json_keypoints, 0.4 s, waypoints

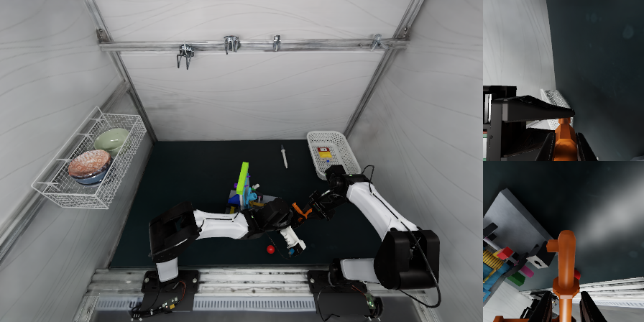R 211 -216 127, 1 48 -88, -72 -60 -34, 23. L 179 -181 145, 25 -85 -47, 2 49 -87, 20. Camera -134 37 862, 65 1 -76, 0 -100 -1
{"right": {"points": [210.6, -273.7, 232.2, 227.0, -202.6, 134.5, 195.6, -228.7, 119.9]}, "left": {"points": [148.3, -79.3, 200.8, 179.4, -171.2, 127.4, 178.4, -190.5, 161.9]}}

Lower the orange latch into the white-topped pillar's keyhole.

{"right": {"points": [209.6, -296.8, 274.5, 226.2, -225.6, 176.9, 194.4, -252.2, 162.0]}, "left": {"points": [147.6, -78.1, 197.3, 178.3, -174.4, 131.8, 177.9, -184.3, 149.2]}}
